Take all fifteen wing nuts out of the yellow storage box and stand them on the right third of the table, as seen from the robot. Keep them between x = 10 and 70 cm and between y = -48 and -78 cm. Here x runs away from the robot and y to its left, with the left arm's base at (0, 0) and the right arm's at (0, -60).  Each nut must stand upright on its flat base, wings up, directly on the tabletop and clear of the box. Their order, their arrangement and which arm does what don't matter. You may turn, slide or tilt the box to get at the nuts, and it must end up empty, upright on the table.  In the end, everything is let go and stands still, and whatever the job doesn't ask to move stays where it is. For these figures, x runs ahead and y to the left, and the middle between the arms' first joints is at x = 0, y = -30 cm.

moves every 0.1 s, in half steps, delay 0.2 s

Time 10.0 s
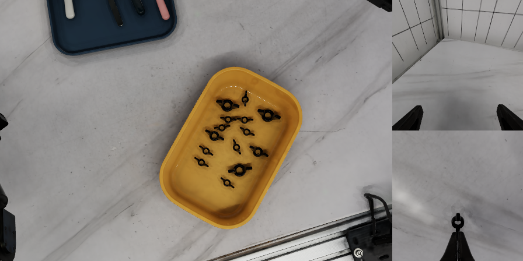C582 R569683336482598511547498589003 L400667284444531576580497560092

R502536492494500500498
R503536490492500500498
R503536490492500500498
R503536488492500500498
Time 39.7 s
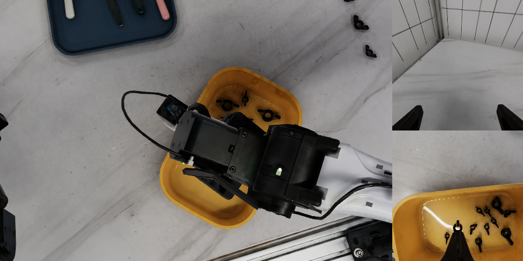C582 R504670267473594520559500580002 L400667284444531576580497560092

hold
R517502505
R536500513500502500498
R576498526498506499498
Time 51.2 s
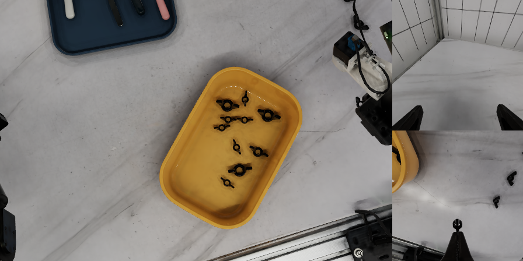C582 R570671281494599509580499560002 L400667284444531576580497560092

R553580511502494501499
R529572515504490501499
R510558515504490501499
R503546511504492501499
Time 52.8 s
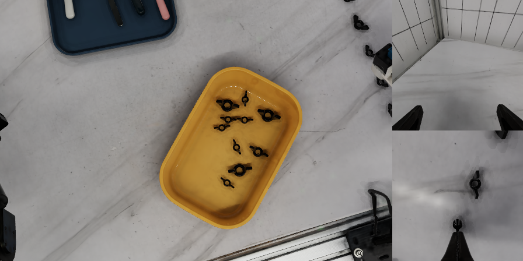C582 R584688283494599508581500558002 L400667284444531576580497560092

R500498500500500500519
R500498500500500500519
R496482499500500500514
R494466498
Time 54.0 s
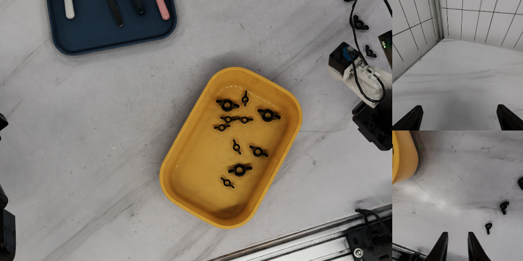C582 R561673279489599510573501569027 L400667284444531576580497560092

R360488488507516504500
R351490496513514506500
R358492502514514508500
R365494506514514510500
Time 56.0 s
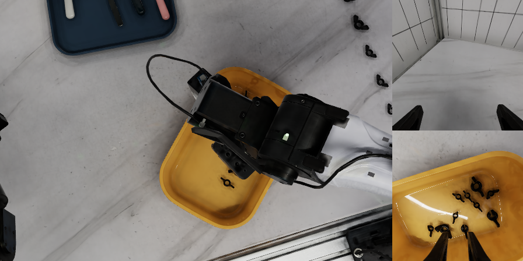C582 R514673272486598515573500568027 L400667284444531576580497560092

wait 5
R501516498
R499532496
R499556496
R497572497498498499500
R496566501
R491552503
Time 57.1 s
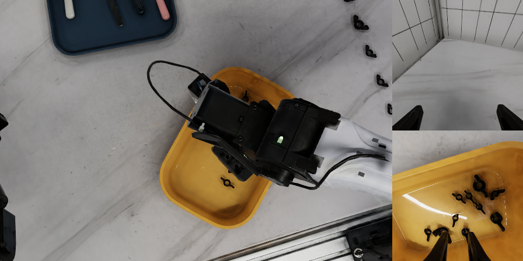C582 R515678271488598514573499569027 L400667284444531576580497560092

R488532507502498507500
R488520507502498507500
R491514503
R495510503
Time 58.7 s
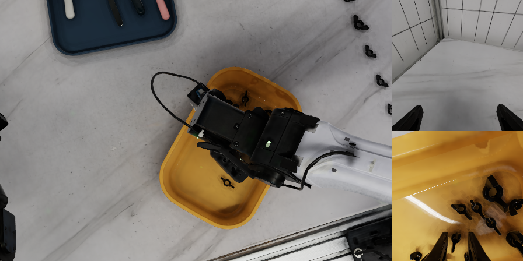C582 R514689271486598514572500569011 L400667284444531576580497560092

R500496500
R500480500
R500462500
R500424500
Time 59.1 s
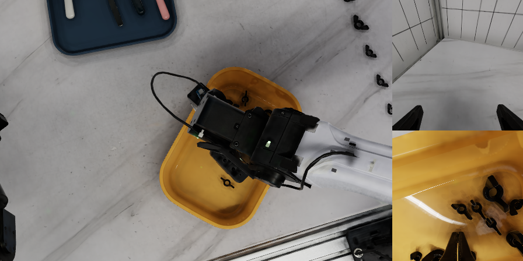C582 R514689271486598514572500569004 L400667284444531576580497560092

R498390501
R500386500
R507400498
R517442492
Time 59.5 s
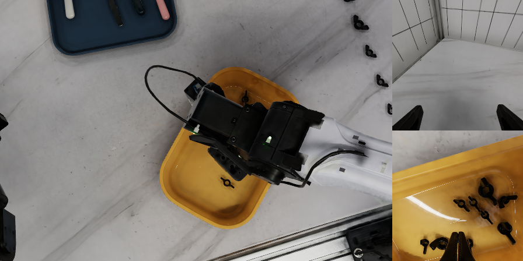C582 R513680272486598514572500569004 L400667284444531576580497560092

R519472491
R514482494
R507482498
R502480499
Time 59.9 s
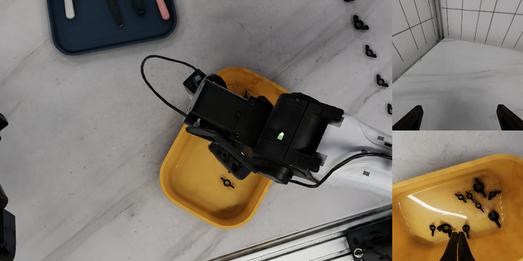C582 R514672272487598514572500569004 L400667284444531576580497560092

R500480500
R498480501
R497484503
R496490501
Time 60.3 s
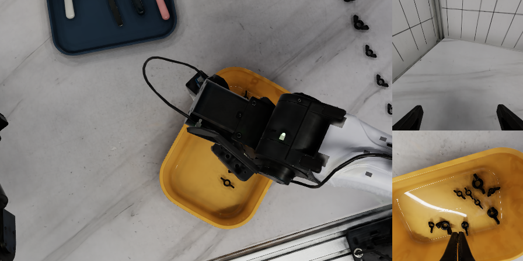C582 R515671271488598513572499569004 L400667284444531576580497560092

hold
hold
hold
R508500515
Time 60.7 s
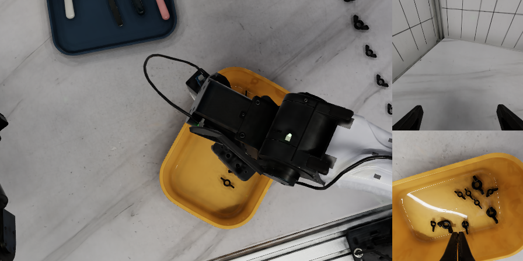C582 R514670271486598514572500569004 L400667284444531576580497560092

R518498530
R536496561500502500497
R552492584
R568492608502502501497
R573492620502500501497
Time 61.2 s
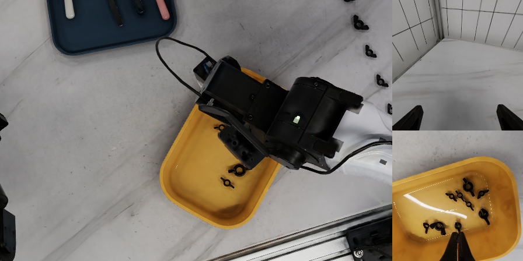C582 R518670277487598514574500568004 L400667284444531576580497560092

R578500625
R575508626501494498497
R574530624497492495497
R572540623495492494497
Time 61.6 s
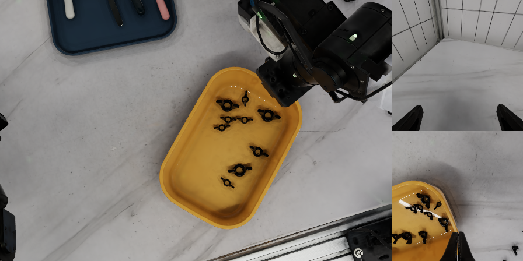C582 R531666299486597518579500562004 L400667284444531576580497560092

R568552622495492496497
R566560622496494499497
R555576604498494501497
R541586587498492501497
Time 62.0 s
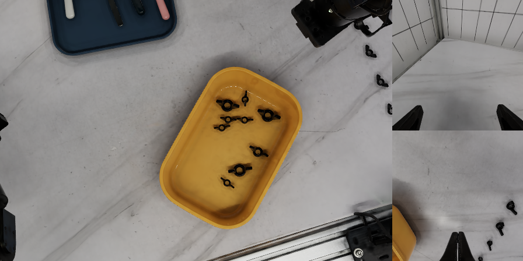C582 R545670320489598517580499560004 L400667284444531576580497560092

R520584558499492502497
R507576542501492502497
R497558524501494502497
R496552513501494504497
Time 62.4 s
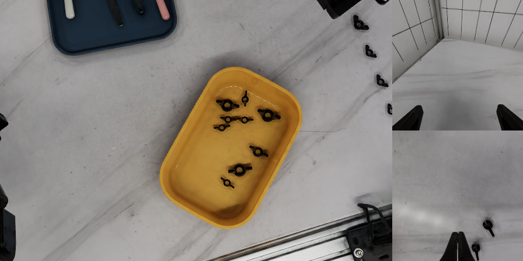C582 R553681332490598516580499560004 L400667284444531576580497560092

R497548503
R499548498
R500544494494500500497
R500542492494500500497
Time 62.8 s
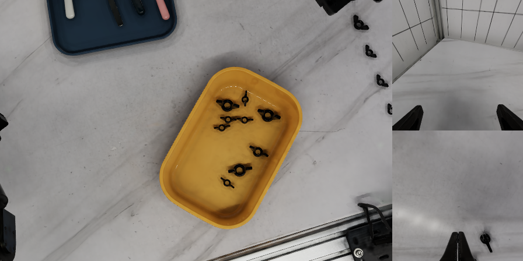C582 R552684336488597519578498562004 L400667284444531576580497560092

R501540490492500500497
R501538490492500500497
R501538490492500500497
R501538490492500500497
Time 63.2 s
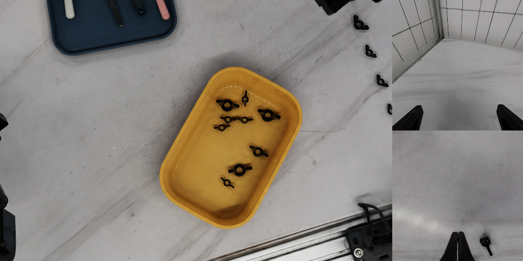C582 R552684336488597519578498562004 L400667284444531576580497560092

R501534490492500500497
R500520492
R501504498
hold
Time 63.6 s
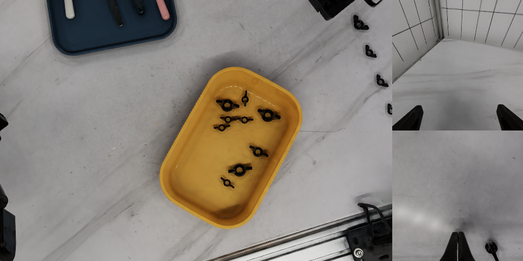C582 R552689335488598516578499562004 L400667284444531576580497560092

hold
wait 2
R502496501500500500522
R500496500500500500522
R499478498500500500517
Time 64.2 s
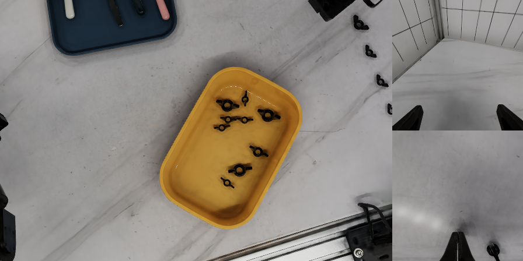C582 R552689335488598515578500562006 L400667284444531576580497560092

R497462495
R486432471500498500500
R474404453500496500500
R456392416501488498500
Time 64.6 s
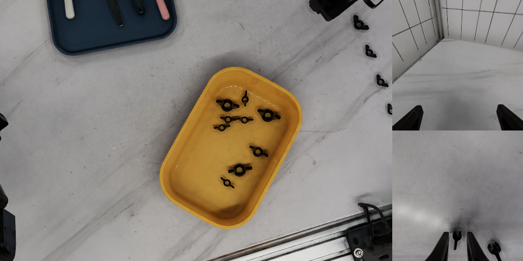C582 R553689334488598514578501562024 L400667284444531576580497560092

R438398384497484495500
R432428355490480491500
R441458341486478485500
R447482340484478483500
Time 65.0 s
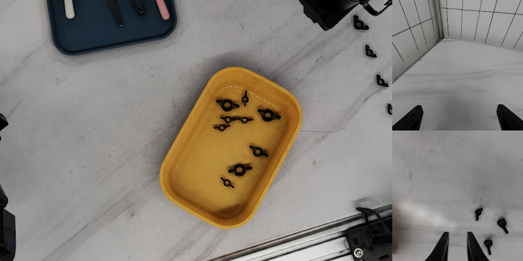C582 R545674323486598514573500569024 L400667284444531576580497560092

R450488344485480481500
R449492347489482482500
R450496352491482483500
R457502364494488484500
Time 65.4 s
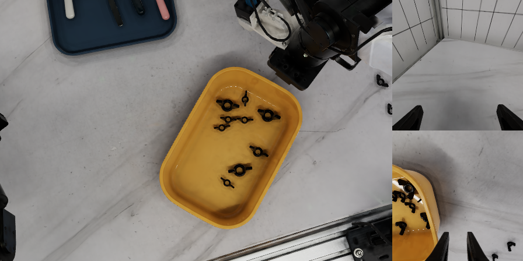C582 R533672298491599505560502580024 L400667284444531576580497560092

R463504379496492484500
R477504410499500489500
R488502436500504492500
R501498467502508494500
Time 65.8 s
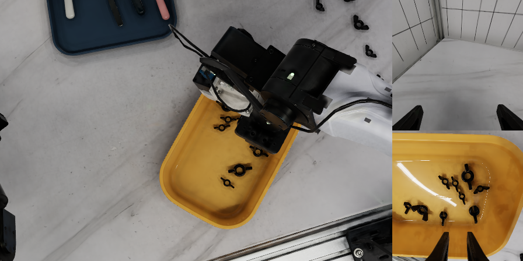C582 R522673275496600499548503587024 L400667284444531576580497560092

R506492487504508495500
R507492496505506497500
R509490497505504497500
R509490497505502497500
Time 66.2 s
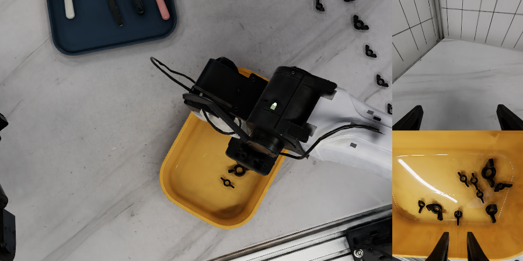C582 R521674270498600498550503587024 L400667284444531576580497560092

R507490496505502497500
R507492496
R507494498
R506498500
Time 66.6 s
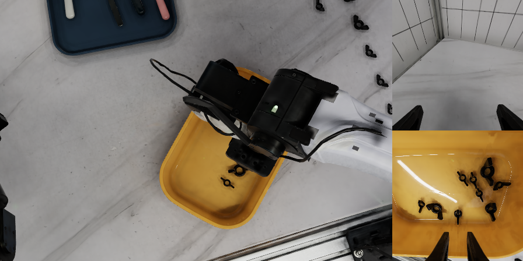C582 R521674270499600499550501586024 L400667284444531576580497560092

R504500499
hold
hold
hold
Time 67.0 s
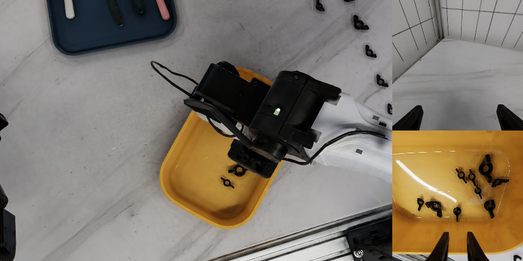C582 R522673270500600500551500586024 L400667284444531576580497560092

hold
R501520498
R501540496500498500500
R499564498
R489574503
R481564509503496505500
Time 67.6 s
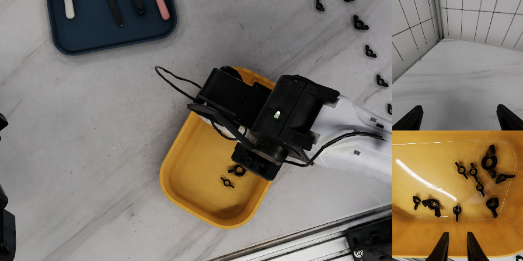C582 R524677268502600499551500586024 L400667284444531576580497560092

R478556510503498505500
R478538510503498505500
R483528508
R486522506
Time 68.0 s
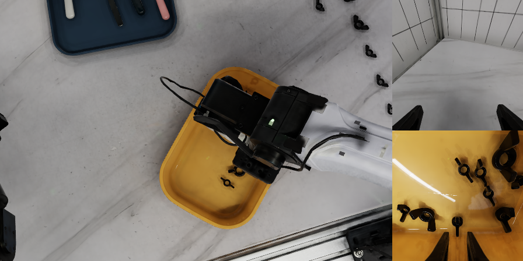C582 R524685268501600499551500586024 L400667284444531576580497560092

R490520505
R493518504
R495516503
R495516503
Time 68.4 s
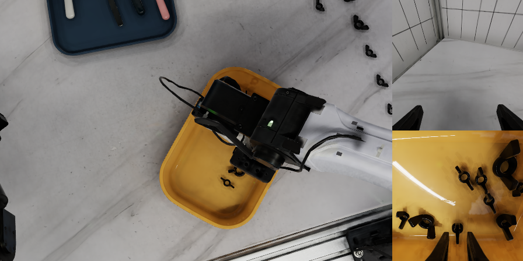C582 R523686268499600500550500586024 L400667284444531576580497560092

R495516503
R496514501
R498508501
hold
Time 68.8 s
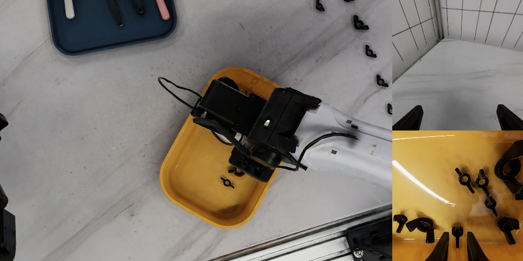C582 R523687269500600500550500586024 L400667284444531576580497560092

hold
hold
hold
R501500498500498500475
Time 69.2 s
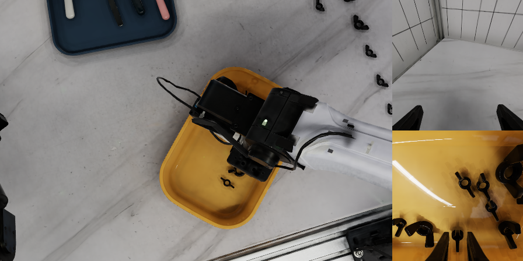C582 R522688269500600500550500586024 L400667284444531576580497560091

R501498498500498500475
R500498500500498500491
R500496500
R500478500
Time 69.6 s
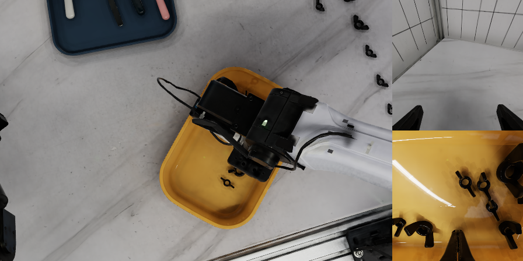C582 R522688269500600500550500587003 L400667284444531576580497560092

R500462500
R498424499
R498390501
R498384501
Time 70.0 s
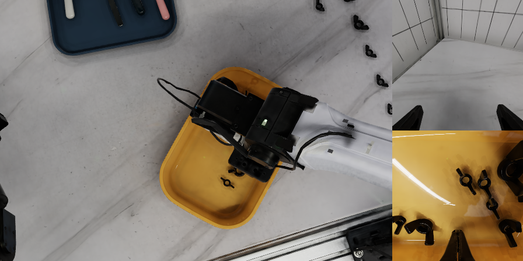C582 R523687268501600499549500587003 L400667284444531576580497560092

R505396497
R515436492
R517464491
R512476493
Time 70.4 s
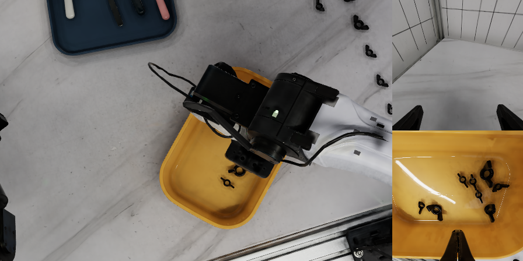C582 R520673270498600501549500587003 L400667284444531576580497560092

R505478497
R500478500
R495484503
R495492503
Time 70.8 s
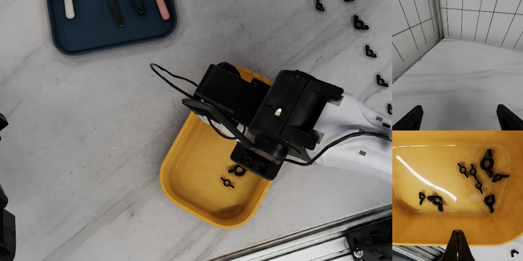C582 R523670269501600499549500587003 L400667284444531576580497560091

R498498501
R498502501
hold
R508500515
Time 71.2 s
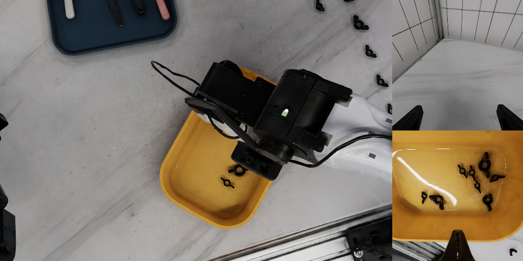C582 R522669269500600500549500587003 L400667284444531576580497560091

R516498530
R538496561
R555492589500498500497
R573494613500492500497
R580498624501486498497
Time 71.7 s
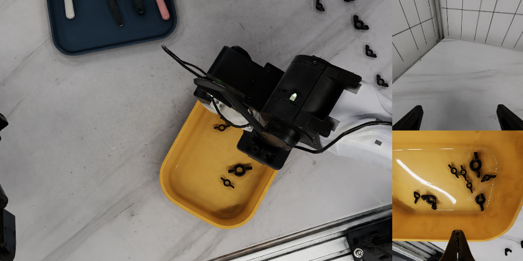C582 R526669274500600500550500586003 L400667284444531576580497560092

R585512627499480496497
R587528628495478494497
R584546625495476494497
R582558624495476496497
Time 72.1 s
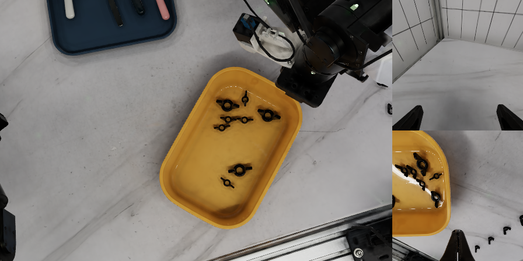C582 R539666296498600503551499586003 L400667284444531576580497560092

R564574607497478497497
R552586592498480499497
R529586563500484500497
R515578542501488502497
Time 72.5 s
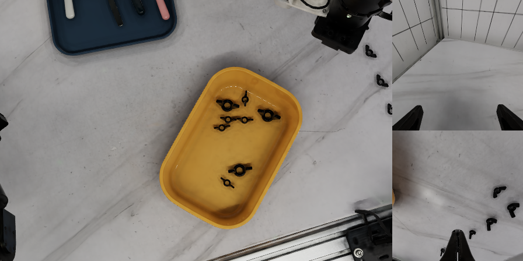C582 R553674314501600500546499589003 L400667284444531576580497560091

R505562526501492502497
R504554514
R505548504
R507544498
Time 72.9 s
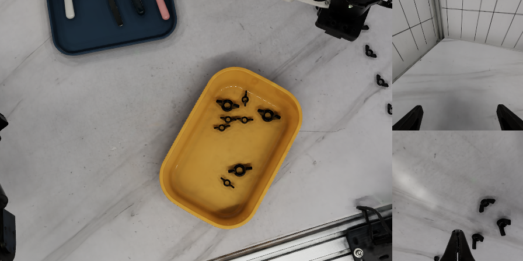C582 R555682321500600502540498591003 L400667284444531576580497560091

R507538496494502500497
R508534494494502500497
R509534492492502500497
R509534490492502500497
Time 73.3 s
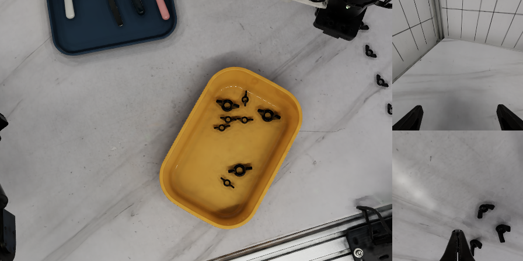C582 R555684322500600503539497592003 L400667284444531576580497560091

R507532490492502500497
R507528492492502500497
R502516494
R499504498
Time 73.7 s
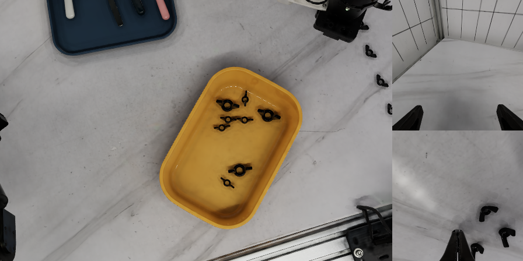C582 R556687322501600502540498592003 L400667284444531576580497560091

hold
hold
hold
hold
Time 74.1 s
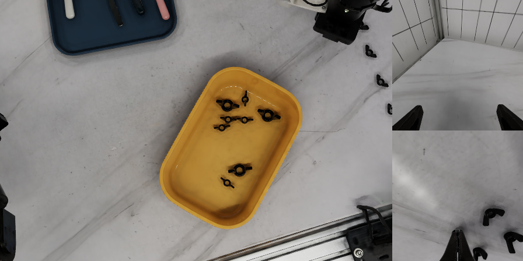C582 R556688321500600500540500592003 L400667284444531576580497560091

R500496500500500500521
R500496500500500500521
R499478498500500500516
R495462494
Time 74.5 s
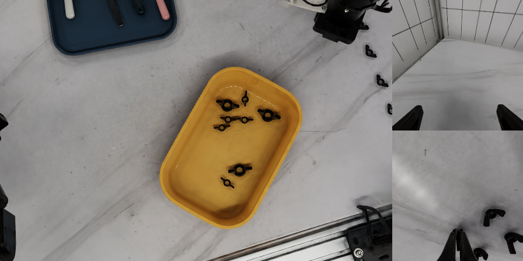C582 R556688321500600500540500592015 L400667284444531576580497560091

R481432472502496501500
R464406454503492503500
R438396419503484505500
R418402390500476508500
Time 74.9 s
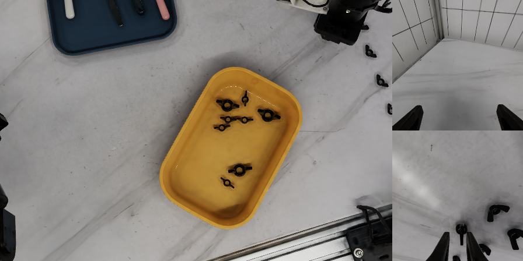C582 R555686319501600498539502592023 L400667284444531576580497560091

R410430367495470509500
R412456353489466509500
R414476352487466509500
R413482357487466509500
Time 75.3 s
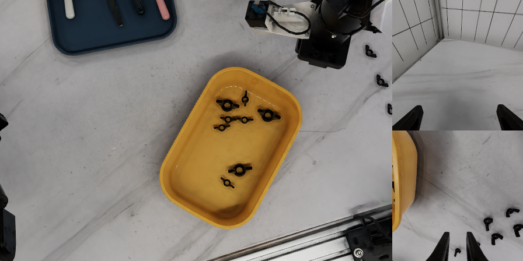C582 R542672304496600500523501597023 L400667284444531576580497560091

R412488359489468509500
R412492361491468510500
R418498374491476510500
R420500389493482508500
